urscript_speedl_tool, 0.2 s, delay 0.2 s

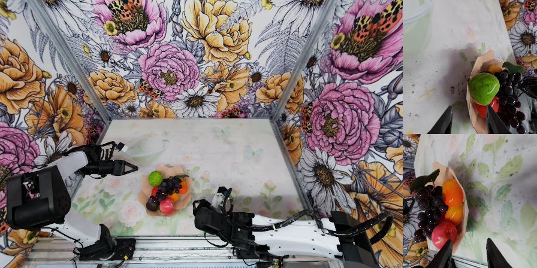R -8 690 197, -47 66 59, 64 71 -29, 41. L -315 686 362, 82 52 22, 57 -74 -36, 41. Camera 797, 0 76 64, 100 0 0

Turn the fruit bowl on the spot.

speedl(in_tool([-0.012, -0.012, 0.064, -0.01, 0.02, -0.01]), a=5) # right
rq_move(145) # right
speedl(in_tool([0.000, 0.000, 0.000, 0.00, 0.00, 0.00]), a=5) # left
rq_move(147) # left
